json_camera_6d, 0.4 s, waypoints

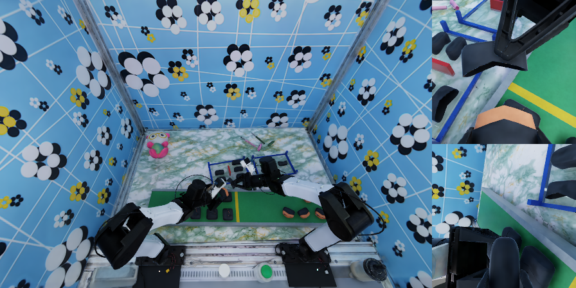R 91 189 839, -90 21 39, 44 39 81, 24. L 28 239 845, 75 -2 66, 52 63 -58, 52. Camera 893, -1 -63 -77
{"right": {"position": [0.091, 0.189, 0.839], "rotation": [-0.017, -0.897, 0.441, 0.438, 0.390, 0.810], "gripper": 0.024}, "left": {"position": [0.028, 0.239, 0.845], "rotation": [0.403, -0.780, -0.479, 0.523, 0.626, -0.579], "gripper": 0.052}}

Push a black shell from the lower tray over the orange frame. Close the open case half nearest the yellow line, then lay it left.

{"right": {"position": [0.086, 0.174, 0.828], "rotation": [0.010, -0.926, 0.377, 0.416, 0.347, 0.841], "gripper": 0.011}, "left": {"position": [0.028, 0.216, 0.835], "rotation": [0.338, -0.776, -0.533, 0.572, 0.619, -0.538], "gripper": 0.038}}
